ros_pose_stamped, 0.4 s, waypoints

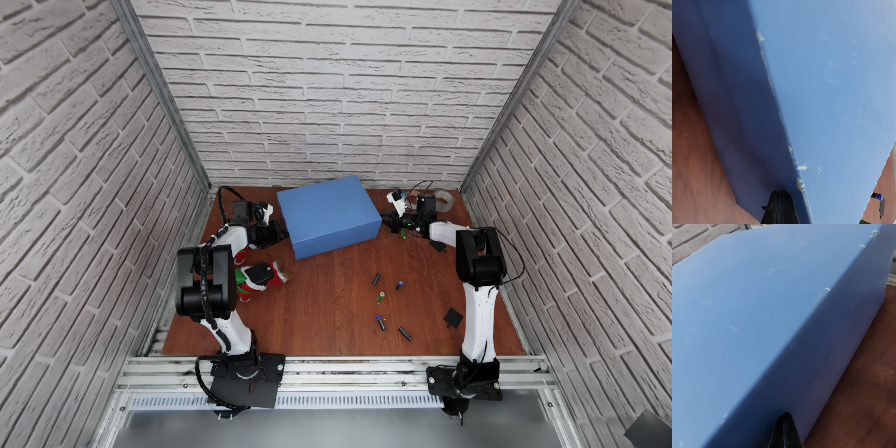R 529 -72 81, 32 88 -35, 84 -43 -32, 0. L 399 262 107, 51 -58 -63, 3 -72 69, 0. Camera -135 83 886, 61 1 -79, 7 -100 4
right_pose: {position: {x: 0.5289, y: -0.0723, z: 0.0811}, orientation: {x: -0.745, y: -0.347, z: -0.401, w: 0.404}}
right_gripper: {position: 0.0000}
left_pose: {position: {x: 0.3992, y: 0.2624, z: 0.1073}, orientation: {x: 0.896, y: 0.114, z: 0.240, w: 0.355}}
left_gripper: {position: 0.0000}

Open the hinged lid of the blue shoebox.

right_pose: {position: {x: 0.4808, y: -0.0490, z: 0.0945}, orientation: {x: -0.730, y: -0.349, z: -0.397, w: 0.433}}
left_pose: {position: {x: 0.3970, y: 0.2479, z: 0.1114}, orientation: {x: 0.891, y: 0.051, z: 0.217, w: 0.395}}
